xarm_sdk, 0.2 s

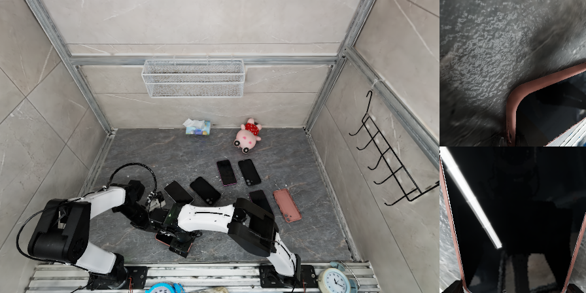R 113 63 25, -3 -2 -100, 92 -39 -2, 72. L 164 198 18, -25 -48 -84, -32 -78 54, 12. Camera -117 -57 888, 64 -1 -77, -1 -100 0
right.set_servo_cartesian([113.2, 63.2, 24.7, -178.7, 1.8, 66.9])
right.set_gripper_position(669)
left.set_servo_cartesian([164.4, 198.2, 17.7, 147.2, 2.3, -23.8])
left.set_gripper_position(113)

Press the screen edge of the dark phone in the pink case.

right.set_servo_cartesian([112.5, 60.2, 19.6, -178.7, 1.8, 66.9])
right.set_gripper_position(666)
left.set_servo_cartesian([166.6, 196.7, 22.7, 147.4, 1.7, -22.7])
left.set_gripper_position(103)
